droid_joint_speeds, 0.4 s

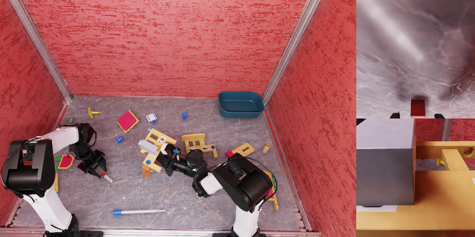R joints 38 105 30 72 -27 -3, 293 20 129, 43 90 -7, 90 -42 5, 8. L joints 3 106 64 -63 18 -51, 256 262 25, -22 -32 -92, 83 -56 -1, 27. Camera -117 -55 872, 63 -1 -78, 1 -100 2

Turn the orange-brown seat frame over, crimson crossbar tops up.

[0.03, 0.02, 0.01, -0.02, 0.00, 0.10, 1.00, 0.04, -0.03, 0.11, -0.16, 0.00, 0.04, 0.68]
